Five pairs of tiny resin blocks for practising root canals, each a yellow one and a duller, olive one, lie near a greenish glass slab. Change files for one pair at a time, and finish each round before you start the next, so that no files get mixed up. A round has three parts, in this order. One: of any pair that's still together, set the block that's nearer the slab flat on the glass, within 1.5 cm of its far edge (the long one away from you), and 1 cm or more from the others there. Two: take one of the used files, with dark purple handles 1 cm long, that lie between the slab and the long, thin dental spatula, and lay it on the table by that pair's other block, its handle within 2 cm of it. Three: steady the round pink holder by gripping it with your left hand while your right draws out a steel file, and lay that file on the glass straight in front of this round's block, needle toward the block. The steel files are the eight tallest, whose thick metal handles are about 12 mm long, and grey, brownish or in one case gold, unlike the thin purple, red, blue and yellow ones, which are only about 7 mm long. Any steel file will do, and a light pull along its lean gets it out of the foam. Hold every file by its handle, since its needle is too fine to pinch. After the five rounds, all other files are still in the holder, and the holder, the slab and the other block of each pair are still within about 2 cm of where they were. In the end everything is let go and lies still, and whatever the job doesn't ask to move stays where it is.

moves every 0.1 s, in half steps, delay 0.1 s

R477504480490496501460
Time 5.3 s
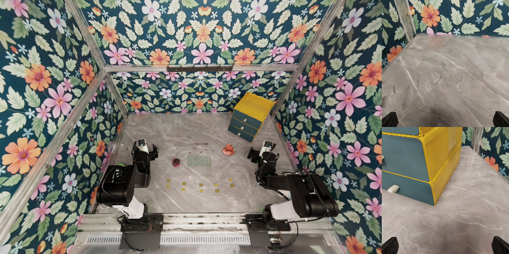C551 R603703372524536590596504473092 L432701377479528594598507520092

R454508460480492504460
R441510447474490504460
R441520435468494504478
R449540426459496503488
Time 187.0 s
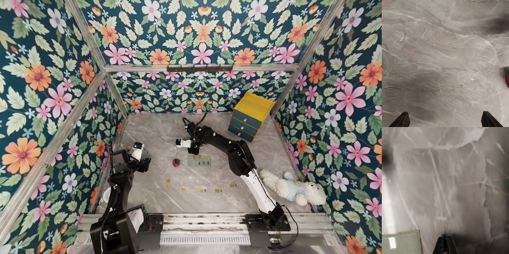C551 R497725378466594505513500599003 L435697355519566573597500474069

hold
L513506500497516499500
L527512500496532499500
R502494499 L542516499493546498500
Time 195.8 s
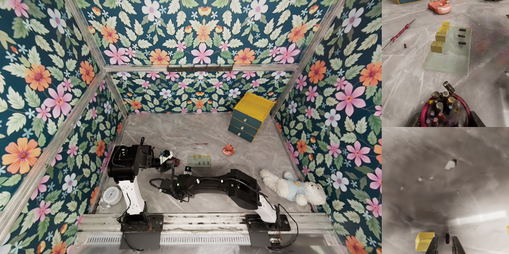C551 R494721320509593535598497482013 L477720359591535520521500402045

R498422545475528521500
R499436557472534526500
R501456550469536527500
R500468540467534527500
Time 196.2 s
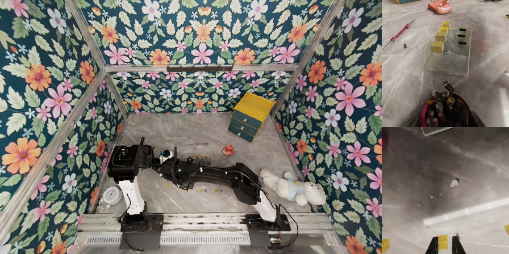C551 R493714329504598522594504466013 L477720359591535520521500402045

R491468537467534529500
R485470538465534530500
R484476541465534530500
R486486542464534526500
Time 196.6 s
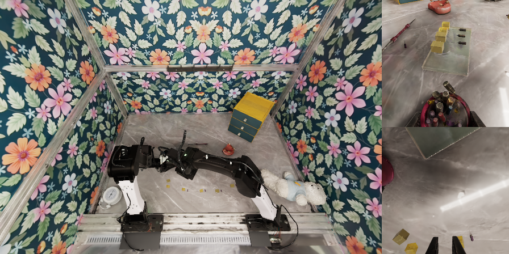C551 R492709338491599508585512449013 L477720359591535520521500402045

R489496539462534525500
R487496540462534525500
R486492540462534527500
R484488541463534529500
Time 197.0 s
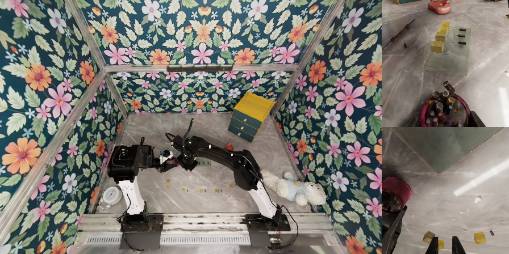C551 R491709345481598495574511434013 L477720359591535520521500402045

R482486542463534529500
R482486542464534531500
R480484544464534531500
R480484544464534531500
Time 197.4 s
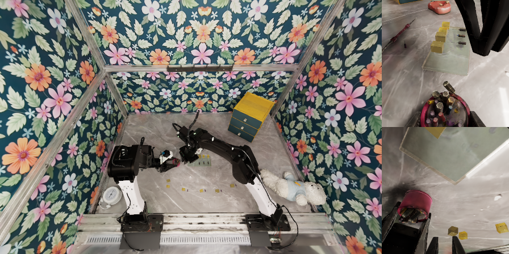C551 R490709354465592484557507418013 L477720359591535520521500402045

R477482547466534532500
R478482543469530529500
R479482534474524525500
R474490517483514520500
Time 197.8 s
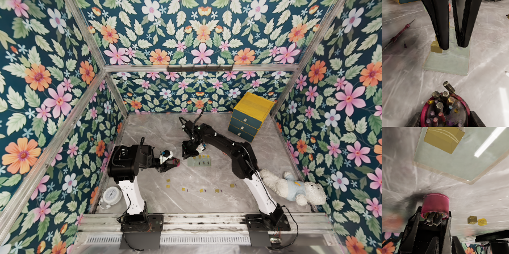C551 R489708362452585478542500409013 L477720359591535520521500402045

R475496502490508514500
R475502495495502510500
R479510494496502508500
R480514492496500506500
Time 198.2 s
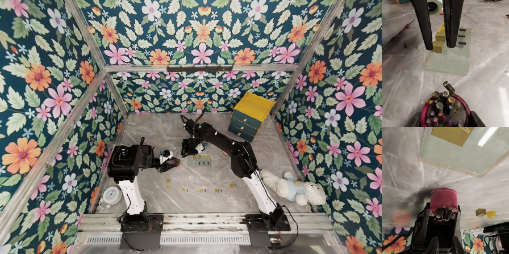C551 R487708363448583478538499408013 L477720359591535520521500402045

R481520487495498504500
R481518487495498504500
R484512490
R489506493
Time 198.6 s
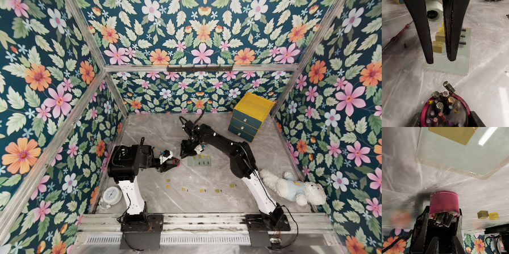C551 R485710362448582477538498408013 L477720359591535520521500402045

R492502494
R492502494
R492502494
R494502494
